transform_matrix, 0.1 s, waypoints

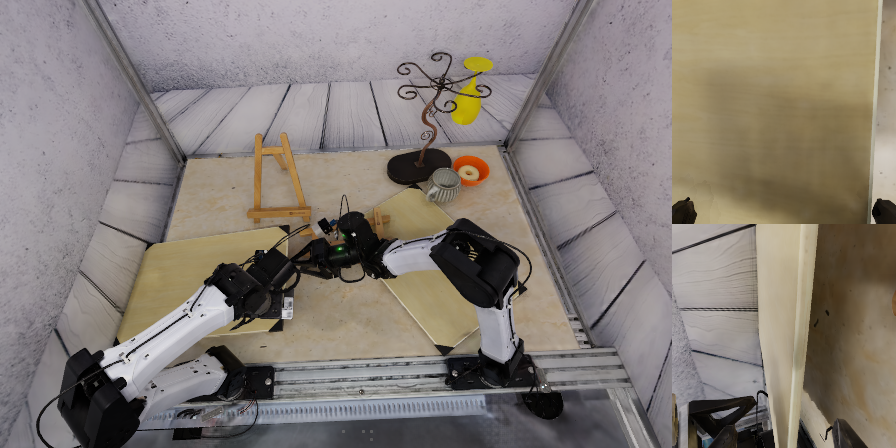R 258 140 102, -1 94 -34, -2 -34 -94, 52. L 156 225 100, 28 9 -96, -2 -99 -10, 95. Camera -149 44 891, 56 0 -83, -4 -100 -2
right matrix: 1.000 -0.022 -0.009 0.258 0.001 -0.343 0.939 0.140 -0.024 -0.939 -0.343 0.102; gripper: 0.052
left matrix: 0.959 -0.023 0.282 0.156 -0.051 -0.994 0.092 0.225 0.278 -0.102 -0.955 0.100; gripper: 0.095

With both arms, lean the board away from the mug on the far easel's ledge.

right matrix: 1.000 -0.018 -0.004 0.260 -0.002 -0.332 0.943 0.141 -0.019 -0.943 -0.332 0.104; gripper: 0.053
left matrix: 0.966 -0.008 0.257 0.151 -0.052 -0.985 0.164 0.242 0.252 -0.171 -0.952 0.104; gripper: 0.094
